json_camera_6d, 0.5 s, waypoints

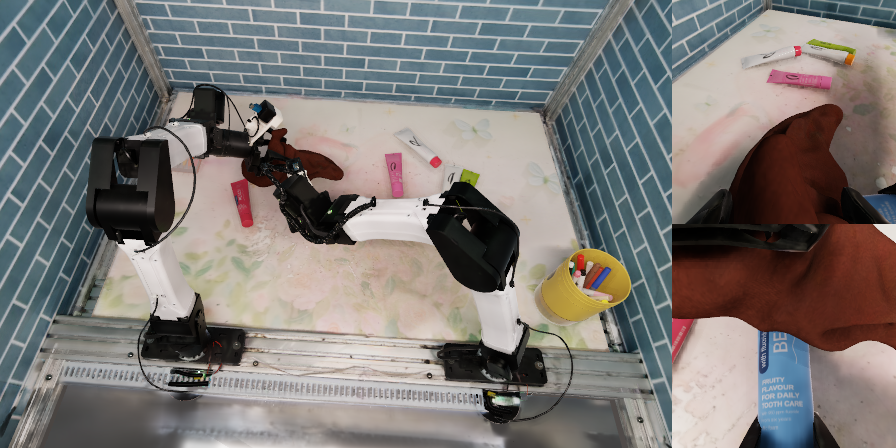R -78 -46 904, -27 -26 93, 93 -33 17, 27. L -118 -168 897, 87 3 50, 28 81 -52, 66. Camera 830, 2 -51 -86
{"right": {"position": [-0.078, -0.046, 0.904], "rotation": [-0.264, -0.908, -0.326, 0.927, -0.333, 0.174], "gripper": 0.027}, "left": {"position": [-0.118, -0.168, 0.897], "rotation": [0.419, -0.588, -0.692, 0.275, 0.809, -0.520], "gripper": 0.066}}

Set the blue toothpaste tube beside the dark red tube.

{"right": {"position": [-0.081, -0.054, 0.896], "rotation": [-0.237, -0.906, -0.350, 0.929, -0.317, 0.191], "gripper": 0.010}, "left": {"position": [-0.125, -0.182, 0.904], "rotation": [0.425, -0.578, -0.697, 0.286, 0.816, -0.503], "gripper": 0.032}}
